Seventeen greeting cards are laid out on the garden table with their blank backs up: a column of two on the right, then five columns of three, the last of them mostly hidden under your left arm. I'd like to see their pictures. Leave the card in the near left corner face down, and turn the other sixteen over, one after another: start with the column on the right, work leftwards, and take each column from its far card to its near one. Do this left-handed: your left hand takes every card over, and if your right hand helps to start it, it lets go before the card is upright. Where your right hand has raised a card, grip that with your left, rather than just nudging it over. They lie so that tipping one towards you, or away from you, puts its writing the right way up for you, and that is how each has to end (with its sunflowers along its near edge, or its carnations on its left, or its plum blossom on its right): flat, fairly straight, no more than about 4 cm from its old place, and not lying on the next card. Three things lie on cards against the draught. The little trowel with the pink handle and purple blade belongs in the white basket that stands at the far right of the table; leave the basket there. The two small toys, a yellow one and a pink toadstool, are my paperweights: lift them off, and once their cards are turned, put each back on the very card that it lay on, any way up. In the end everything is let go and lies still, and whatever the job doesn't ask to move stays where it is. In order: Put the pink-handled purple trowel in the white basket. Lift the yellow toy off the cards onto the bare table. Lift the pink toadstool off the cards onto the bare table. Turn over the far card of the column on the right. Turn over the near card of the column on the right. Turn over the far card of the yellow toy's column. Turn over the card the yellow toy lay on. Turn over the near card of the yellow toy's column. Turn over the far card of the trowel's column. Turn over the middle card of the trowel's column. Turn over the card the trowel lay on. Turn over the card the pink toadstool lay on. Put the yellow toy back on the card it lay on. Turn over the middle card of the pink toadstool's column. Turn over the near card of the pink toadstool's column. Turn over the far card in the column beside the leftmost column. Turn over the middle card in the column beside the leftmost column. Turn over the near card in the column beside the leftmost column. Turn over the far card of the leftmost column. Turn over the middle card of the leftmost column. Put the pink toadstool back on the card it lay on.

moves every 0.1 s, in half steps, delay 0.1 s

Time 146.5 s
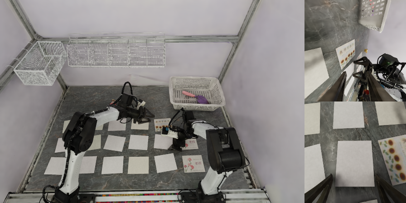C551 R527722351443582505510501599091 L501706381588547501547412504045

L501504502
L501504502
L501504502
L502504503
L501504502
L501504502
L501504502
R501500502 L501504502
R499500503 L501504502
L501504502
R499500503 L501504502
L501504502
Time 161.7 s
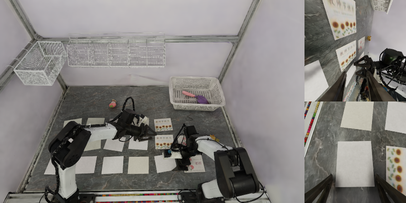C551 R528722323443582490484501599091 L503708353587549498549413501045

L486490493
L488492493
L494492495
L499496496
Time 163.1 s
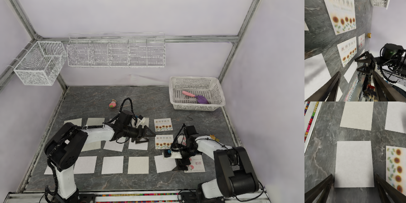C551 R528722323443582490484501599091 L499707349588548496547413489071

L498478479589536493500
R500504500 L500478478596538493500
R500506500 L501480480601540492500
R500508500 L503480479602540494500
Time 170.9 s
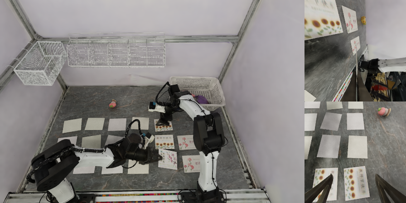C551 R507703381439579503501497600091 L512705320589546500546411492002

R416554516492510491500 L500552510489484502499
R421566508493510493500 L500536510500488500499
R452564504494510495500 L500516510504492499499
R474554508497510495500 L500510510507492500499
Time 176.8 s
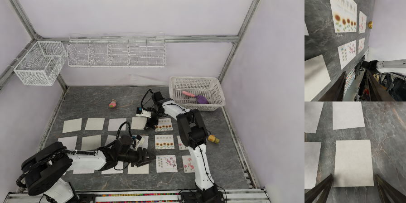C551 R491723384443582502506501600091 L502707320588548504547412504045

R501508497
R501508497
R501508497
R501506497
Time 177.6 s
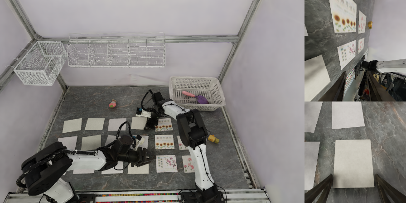C551 R491723384443582503506501600091 L502707320588547504547412504045

R502504496
R502504496
R502504496
R502504496
R502504496
R502504496
R502504496
R501504497500500500494 L483496511514506500526
R502504499500500500494 L464492522528514498526
R503496498 L439486546561528497514
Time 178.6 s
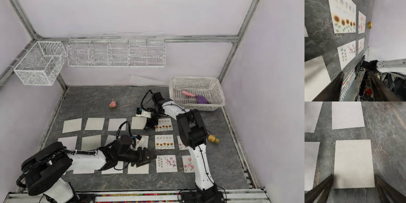C551 R491723384442582503505500600089 L501706322588547504547412501064

R503488498 L423486557587540497500
R504466499499498498500 L415494560614552500500
R506444498498496501500 L416500557628562503500
R512422504499488506500 L424500556639566505500
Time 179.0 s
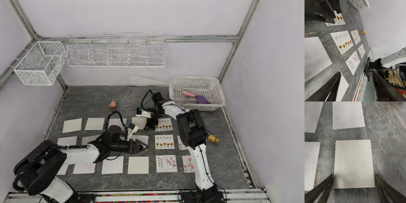C551 R491723384443582501505502600088 L490702336590541513542420458071

R515402514505478514500 L433500558646566505500
R515392522507468524500 L445500561651564506500
R521400520505464528500 L452500564654560507500
R519426507501466523500 L458498567658558509500
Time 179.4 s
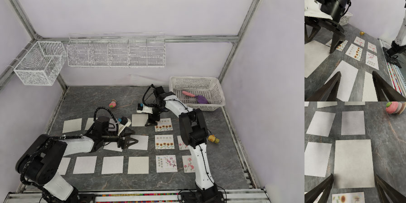C551 R493713386440580495495502600088 L478700351593534516527471408071

R513442494499470520500 L463496571660554508500
R503456486500478514500 L469496572664550510500
R498460489502486511500 L473500571662546511500
R496464493504492509500 L479504572662540514500
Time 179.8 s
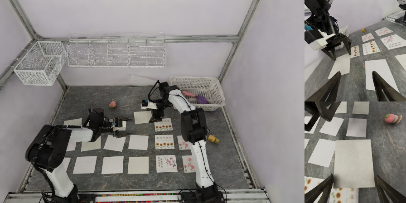C551 R496709387436575486484504599088 L472698365595526519505547412071

R495464503506496508500 L482504573660536515500
R494464509508498509500 L494508562637530513500
R493464512508498509500 L503510551613524510500
R494470509507498507500 L530514530572518507500
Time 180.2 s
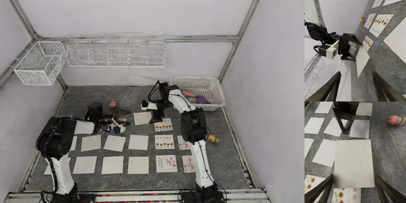C551 R496708385435574484482505598088 L470697379596517521490595470071

R496476508506500505500 L550520517541512504500
R499486503 L549522505517508503486
R501492502 L548524499504506502486
R500492500 L526526499497502502492
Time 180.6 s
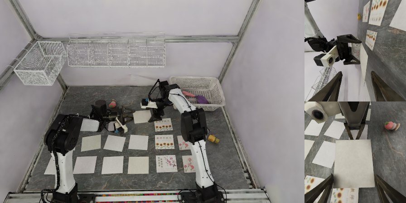C551 R495705386433573485481502598088 L476697382597513519487599497061

R500492500 L511528502491498501500
R500494500 L504530499489498502500
R501494502 L505530497488500501500
R501492502 L504530495487500502500
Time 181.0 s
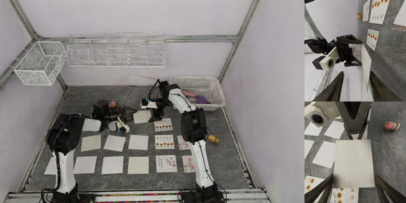C551 R495705386433573485481502598088 L478696383597513520487599501057

R501492502 L504530495487500502500
R500492500 L503526493487500502500
R500496500 L503518493488502501500
L501512494491500501500
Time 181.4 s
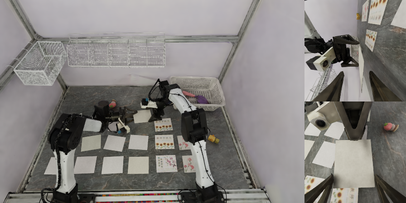C551 R495704386433573486481501598088 L478699383597514520487599498057

L499508496494500502500
L501506497
L501502497
hold
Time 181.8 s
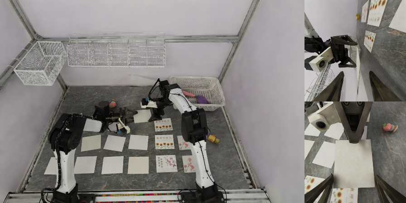C551 R495704386433573486481501598088 L478700383597515519486599495057

hold
hold
hold
L499498498502500499460
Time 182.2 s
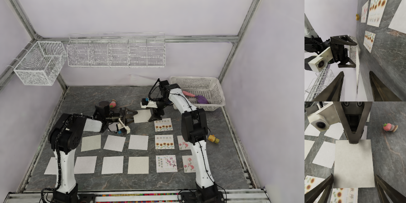C551 R495704386433573486481501598088 L478700383597515519486599494057

L499498498502500499460
L499498498502500499461
L500498500502500499481
L500496500502502499495
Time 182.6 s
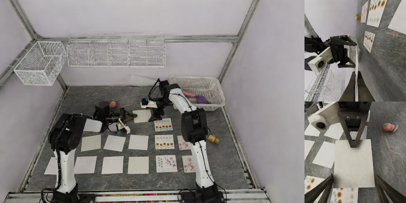C551 R495704386433573486481501598088 L478701382597515519486599494003

L499496503
L499496503
L499496503
R499502503502498499504 L499496503
L499496503
L499496503
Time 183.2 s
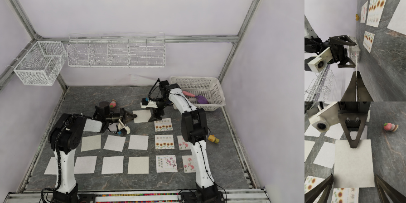C551 R495704386433573486481502598090 L478701382597515519486599494002

L501496502
hold
hold
R508498502
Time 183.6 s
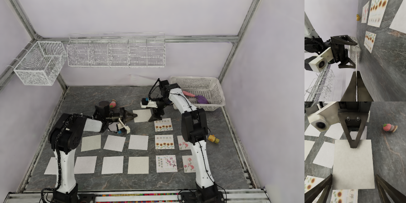C551 R495703386433573486481501598091 L478700383597514519487599495002

R517490503 L499504498
R545482506498506497500 L499504498
R574478510498510494500 L499506498
R593482498497514492500 L499504498484498501499
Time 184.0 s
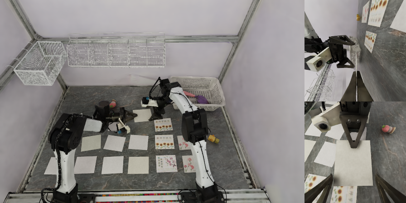C551 R499702388433573487482500598091 L479699382597514518487599495002

R593480480499516491500 L499504498468494500499
R561478444499512491500 L498502501430488497499
R529470429505510494500 L496496505396482493499
R506472426508508494500 L496490508366474492499
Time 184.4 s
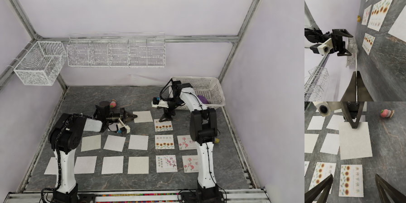C551 R513702382436576490490506599091 L478702382597518517488595470002

R496480430509510496500 L495484506349470491499
R491490441508512494500 L493476504340464492499
R493498447507512496500 L492466503337460495499
R491502455507514496500 L492462503335456496499
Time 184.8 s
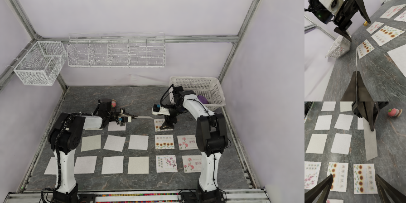C551 R512700369438578493494504600091 L478703383596526513499550413002

R492504457507514496500 L491464501334454497499
R492504457505514494500 L492478498331450501499
R494504458505514494500 L489488495332448502499
R495504457505516494500 L489494495332444505499
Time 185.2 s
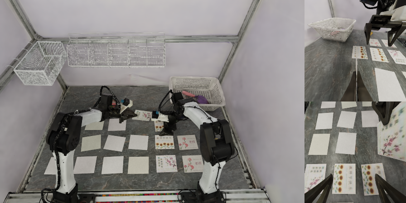C551 R512702362440580496498503600091 L478700385594534510516483403002

R495506457504516495500 L488502493333444507499
R482508459505514497500 L489512495337444509499
R466510465505514497500 L488524493343444510499
R430518475505512497500 L489552491368452512499
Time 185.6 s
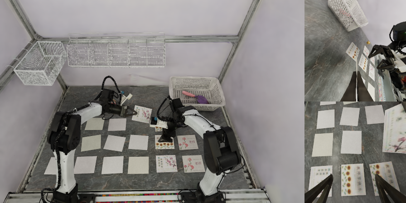C551 R511705354442582499503503600091 L478698385591540504536423448002

R399522486504512499500 L488566489397462512499
R393534500506510501500 L490572492435474511499
R404550507503512501500 L492568498464484507499
R441554513500514500500 L492548503485490506499
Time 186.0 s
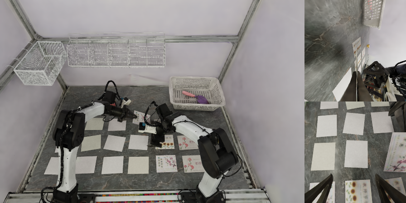C551 R496708350443582500502501600091 L477708383589545497545411497002

R468544514501512502500 L494534502495494503499
R487532513504510502500 L494522502
R494532509504508502500 L494514502
R498530504 L494512502501496504540
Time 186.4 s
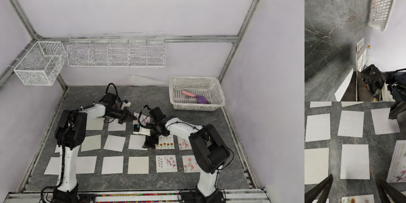C551 R490714351443582502506501600091 L477712383589545497545411501002

R498528501 L494512502501498504540
R497518499 L493514500499498506531
R497514499 L493512500498498504506
R499512498 L493512500
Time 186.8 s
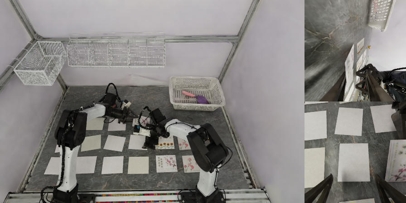C551 R490717352443582503507500600091 L477712384589545498545411501044

R499512496 L494510499
R501512494 L494506499
R501512494 L494504499
R501510494 L497502499
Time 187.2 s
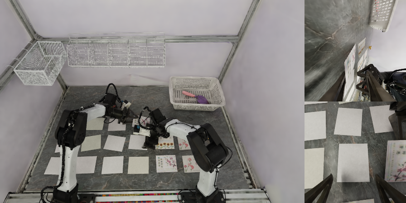C551 R490717352443582504507500600091 L476713384589546498546411502045

R498506497
hold
hold
hold
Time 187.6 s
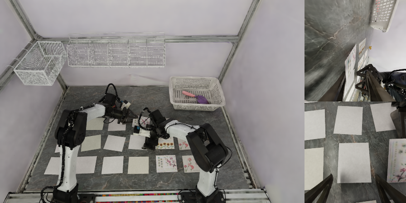C551 R490718351443582504508500600091 L476713384588547498547412503045

hold
hold
R502508499 L492500498
R502516499 L483500500
R502520499 L464494500
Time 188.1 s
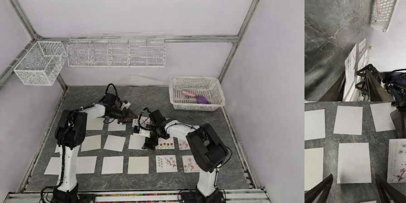C551 R490719351443582504508501600091 L476713384588547498547412502045

R500520500 L450490500
R499510503 L450474498
R498504504 L459458496
R498500504 L479446497504504495500
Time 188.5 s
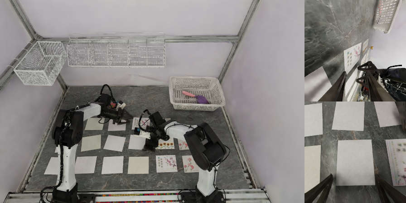C551 R490722351444582504508501600091 L466715384587549498549413506045

R498500504 L493438500507504493500
L501442502507504493500
L502444503510504493500
L503444508510502493500
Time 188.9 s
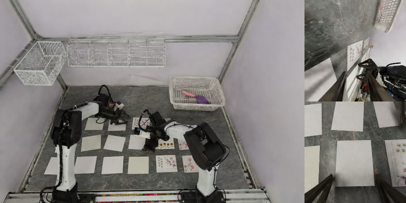C551 R490722351443582504508501600091 L465714382587549497549413507045

L504444509512502492500
L504446509512502492500
L505446511512502492500
L504450509510500493500
